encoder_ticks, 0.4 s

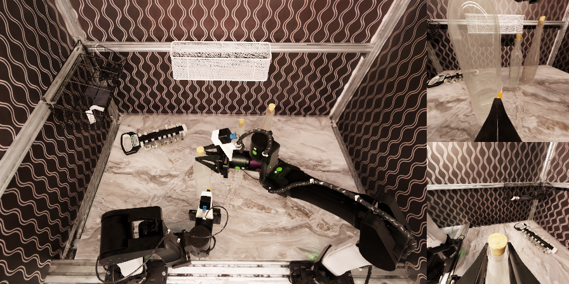R joints 45 88 62 22 -35 -1, 265 91 331, 18 98 -5, 98 -18 -2, 29. L joints -77 97 15 83 -69 1, 220 71 162, 99 -12 0, -12 -99 -1, 2. Camera -125 54 892, 62 0 -79, 1 -100 0
2565,3045,2757,2295,1647,2035,29,1177,3153,2218,2989,1260,2062,2

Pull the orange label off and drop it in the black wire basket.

2566,3043,2756,2294,1652,2036,0,1158,3173,2242,2987,1239,2064,0
